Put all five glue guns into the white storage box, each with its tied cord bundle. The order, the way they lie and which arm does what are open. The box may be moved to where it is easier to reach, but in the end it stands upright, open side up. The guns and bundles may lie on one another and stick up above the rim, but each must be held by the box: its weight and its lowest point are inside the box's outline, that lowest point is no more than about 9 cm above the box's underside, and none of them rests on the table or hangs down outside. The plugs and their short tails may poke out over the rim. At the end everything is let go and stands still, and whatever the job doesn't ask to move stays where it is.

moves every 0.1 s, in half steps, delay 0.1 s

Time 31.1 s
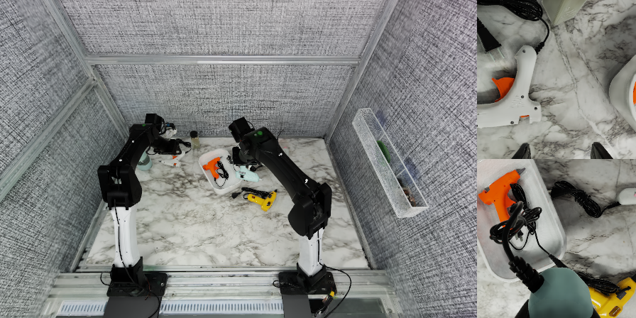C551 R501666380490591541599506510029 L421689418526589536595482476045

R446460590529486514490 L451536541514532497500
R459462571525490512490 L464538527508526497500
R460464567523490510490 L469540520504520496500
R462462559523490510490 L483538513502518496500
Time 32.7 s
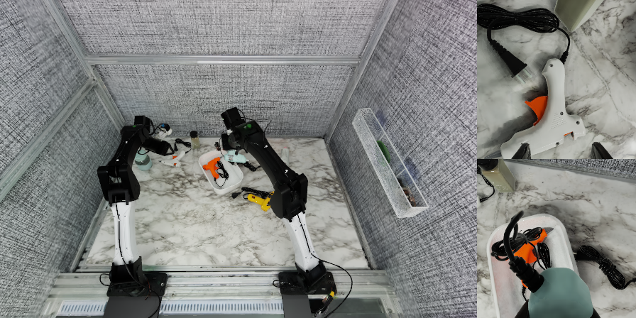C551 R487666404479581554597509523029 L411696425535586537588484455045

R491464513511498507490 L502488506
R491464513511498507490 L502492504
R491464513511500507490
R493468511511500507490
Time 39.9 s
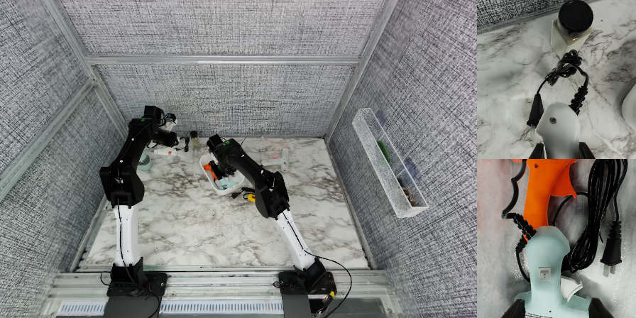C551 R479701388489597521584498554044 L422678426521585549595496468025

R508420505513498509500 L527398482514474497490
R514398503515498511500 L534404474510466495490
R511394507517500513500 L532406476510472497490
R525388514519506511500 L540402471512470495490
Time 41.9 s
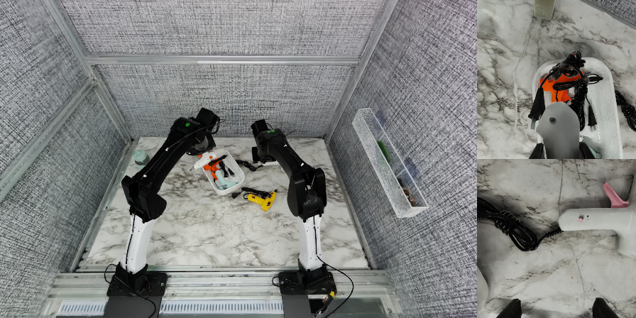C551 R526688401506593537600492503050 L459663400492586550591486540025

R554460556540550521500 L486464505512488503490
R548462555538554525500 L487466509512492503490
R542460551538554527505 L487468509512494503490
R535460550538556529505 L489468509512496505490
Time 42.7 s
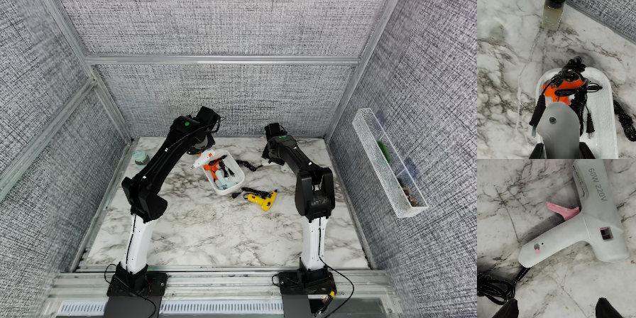C551 R539692408510589545589512457054 L458659401487584553588486544025

R529460540534556532500 L502488502
R525460540534556532500 L504490500
R523464539534554532500 L504490500
R525466536532554532500 L502490498
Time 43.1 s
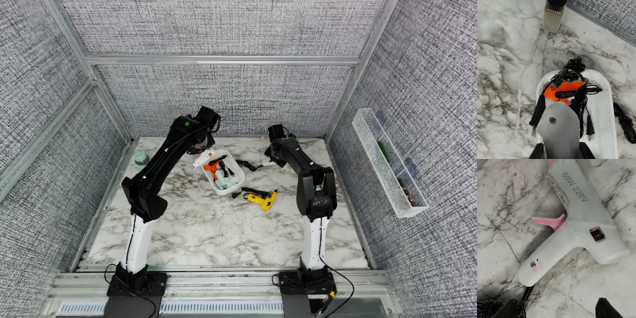C551 R542694410510587548574526437054 L458659401487583553588486545025

R524466534532554532500 L500492498
R525464536534556534500 L498492498
R522466535532554534500 L498494496
R520466535532552532500 L498494496
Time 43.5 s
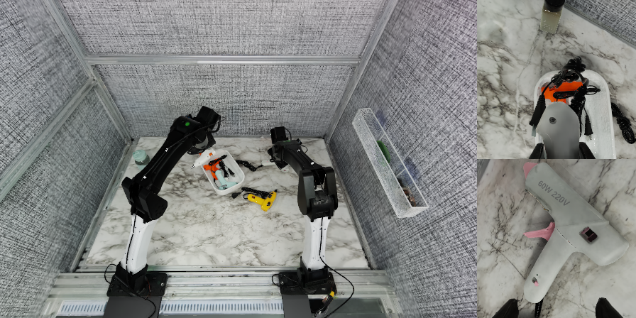C551 R544696411511586550552538424054 L458659401487583554588485544025

R516458535530542524500 L498494496
R514462533530540524500
R516466531530540524500
R518466529525534520500 L500504500
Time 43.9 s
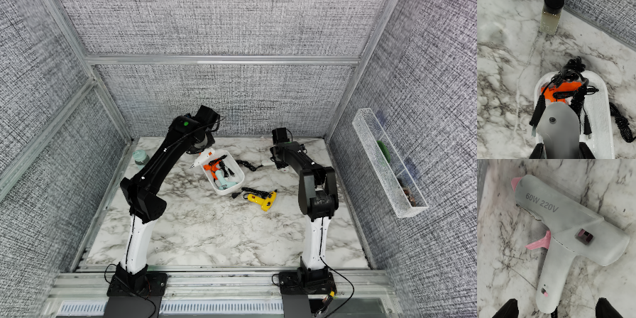C551 R546697413511585552532547417054 L458657401487583555588484544025

R518464529525532516500 L500504500
R516460531525528516500 L500504500
R512460529525522510500 L500504500
R512462525520516507500 L500504500
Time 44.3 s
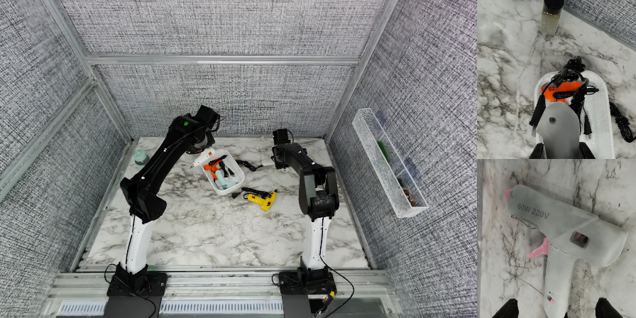C551 R547698414511584553517551416054 L458657401487583555589484544025

R510462523518510503500 L500504500
R510460523518508501500 L500504500
R510460523518508501500 L500504500
R510460525518506501500 L502504500
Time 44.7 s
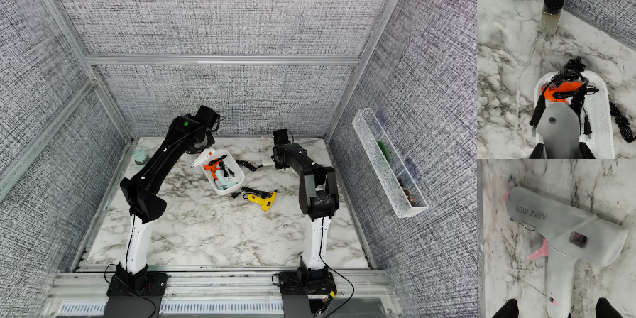C551 R547698414511584554514552416054 L458657401487583555589484544025

R509462521516506501500 L502504500
R507468518514504499500
R505476512510502499500
R500486506
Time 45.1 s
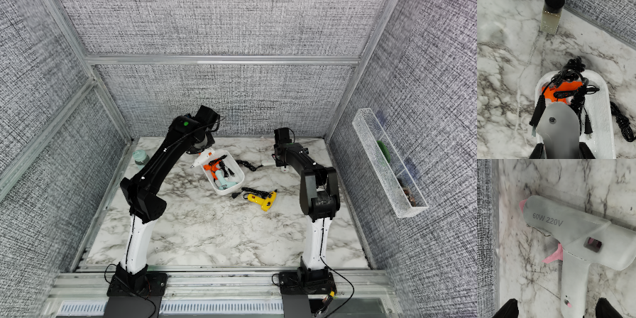C551 R548694417512580559511558419054 L458657401487583554589485544025

L502504502
R500504498 L500504502
R500504498 L500506502
R500506498 L500506502
R500504498 L500506502
R500504498 L500506502
R500504498 L500506502
R500504498 L500506502
R500504498 L502506502
R498504498 L502506502
R500504498 L502528502496498500490
R500504498 L502550504490498503490
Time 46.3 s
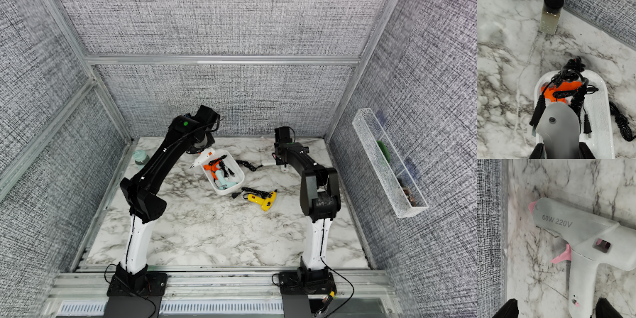C551 R548692418512579560511560420054 L458657401488583555589484544025

R498504498 L504578506486496505490
R498504498 L507584508486496505490
R498504498 L506582506486496505490
R498504498 L513586507488494503490
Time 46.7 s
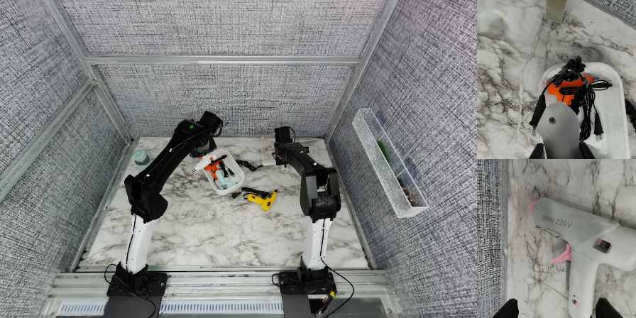C551 R548692418512579560511559420054 L458668401485586548589491545025

R500504498 L517586507488494503490
R500504498 L517574507490494503490
L536572500492496503490
L556574492492498503490
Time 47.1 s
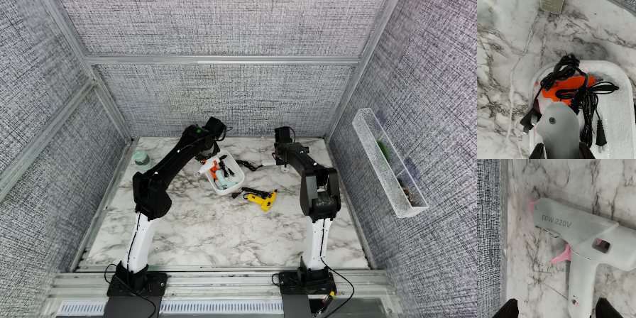C551 R548692418512579560511559420054 L461677404484587547588491546025

L547560487492498503490
L551556490496498502490
L552548496500496500490
L556552504504494498490
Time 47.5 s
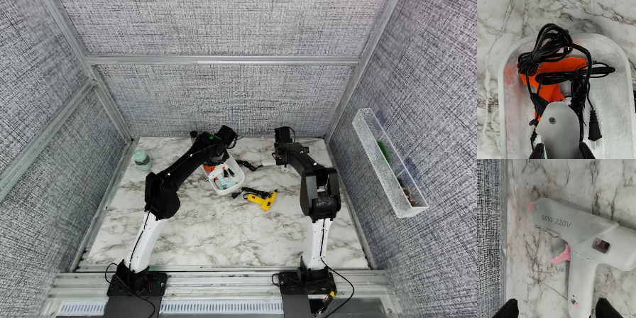C551 R548692418512579560511559420054 L471687403485588545589493544025

L557558508506494498490
L554564504506496500490
L551564507506496498490
L535558510504494500490
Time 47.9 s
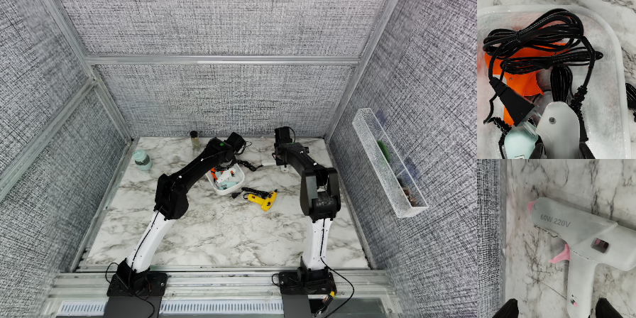C551 R548693417512579560511559420054 L479697404486588546589491544025

L523550510504494500490
L511528509504494500490
L504508506504494502490
L502504504504496502490
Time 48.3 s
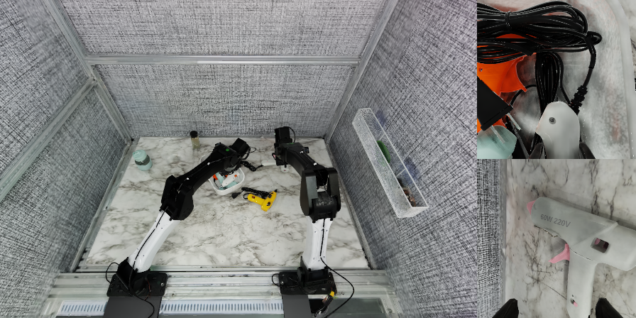C551 R548693417512579560511559420054 L483704405486588546589491545025

L500504502
L500506498
L500506498
L498506498502498502516
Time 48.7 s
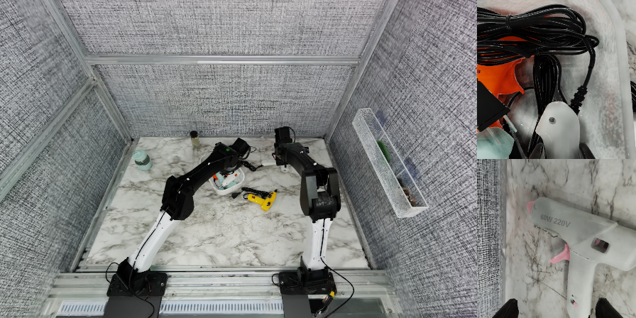C551 R548693417512579560511559420054 L483704406486587547588490545025

L498506496500498502516
L498504496500498502515
L498494496
L498494496
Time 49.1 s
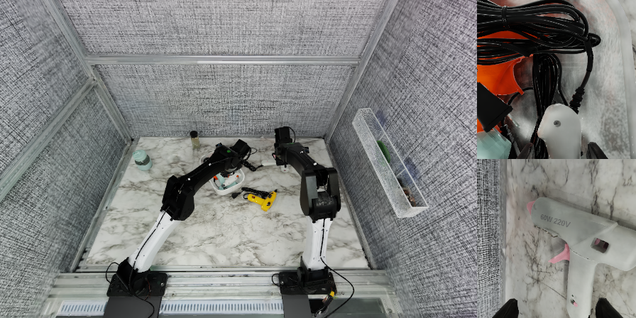C551 R548693417512579560511559420054 L483705406485587547588490546040

L498494496
L498494496
L498494496
L495472490500502498500
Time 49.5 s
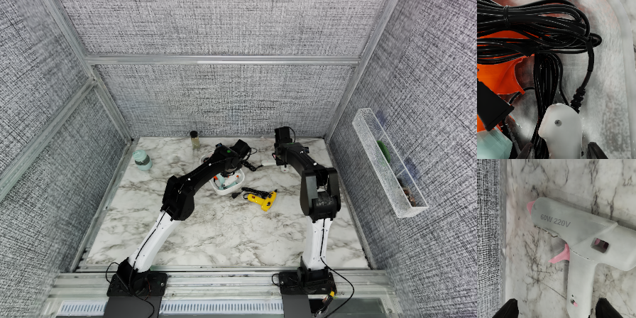C551 R548693417512579560511559420054 L483706406484587547588490546040

L495448486
L490406475506502496500
L488366469509502491500
L485334461511506491500
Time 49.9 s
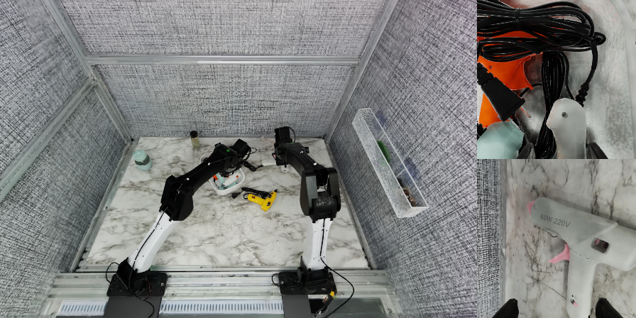C551 R548693417512579560511559420054 L482701403484587546588492546040

L485322461513508491500
L493368460504522500500
L501414462497536508500
L510464465489548517500
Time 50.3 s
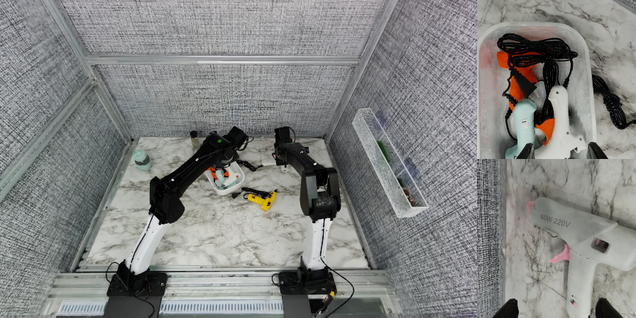C551 R548693417512579560511559420054 L481677398490584553590485542040

L516490467485554519500
L522492472485558517500
L526488474487560515500
L529486478489562513505
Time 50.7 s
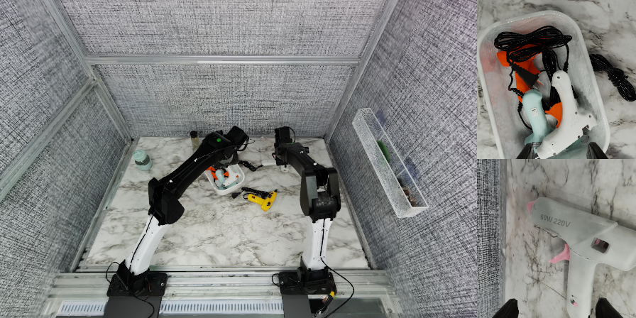C551 R548693417512579560511559420054 L483676394492587549598496522040

L531494478489562513505
L530500476489562513506
L533500478491564513500
L533502478491564511505
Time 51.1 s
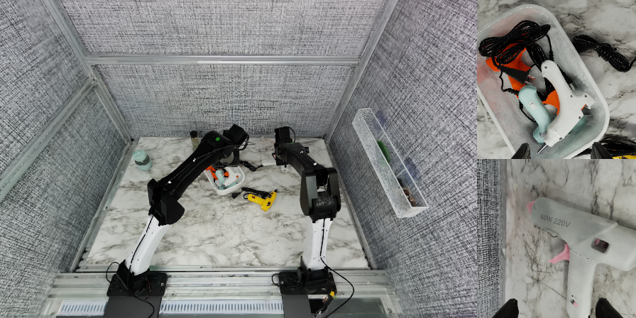C551 R548693417512579560511559420054 L486675391499589545600504495047

L535500478493564511500
L535498480495564508500
L535498480495564508500
L535500480494566506506
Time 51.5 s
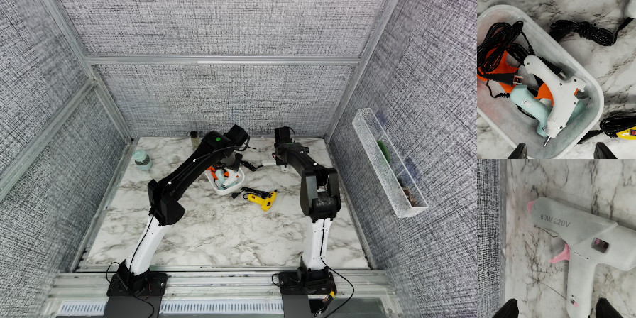C551 R548693417512579560511559420054 L490675388504591541594510468050

L535500480496566506506
L537510479496566506506
L537512477496566506500
L537512477496566506505
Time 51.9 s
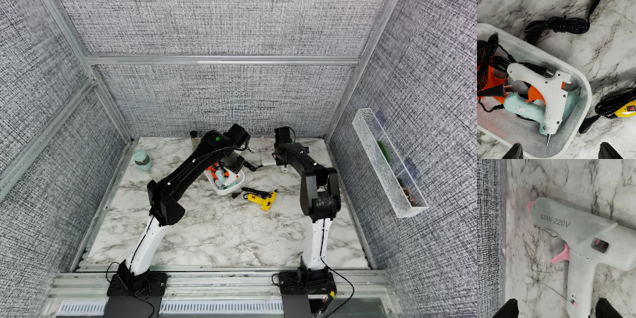C551 R548693417512579560511559420054 L493674385512592538581513443058

L537512477498566504500
L537512477498566504505
L539516477500566502500
L539516477500568502500
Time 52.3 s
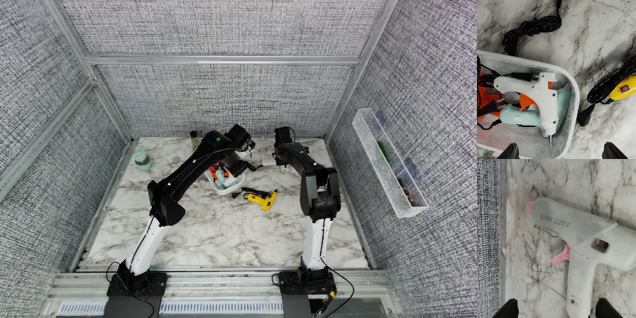C551 R548693417512579560511559420054 L497674382517593533562516423064

L539518477500568500500
L539512479504568498505
L541516479504566498505
L541518477504566496505
